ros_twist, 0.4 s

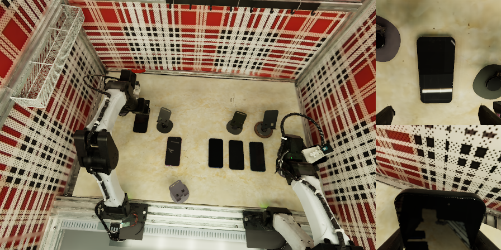R 244 -442 169, 32 -81 -49, -93 -37 1, 72. L 438 303 113, 18 -1 -98, 0 -100 1, 94. Camera 5 40 915, 42 2 -91, 6 -100 1

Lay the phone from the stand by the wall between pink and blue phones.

right_twist: {linear: {x: 0.007, y: 0.083, z: 0.011}, angular: {x: 0.13, y: 0.19, z: 0.21}}
right_gripper: {position: 0.047}
left_twist: {linear: {x: 0.000, y: 0.000, z: 0.000}, angular: {x: 0.00, y: 0.00, z: 0.00}}
left_gripper: {position: 0.094}
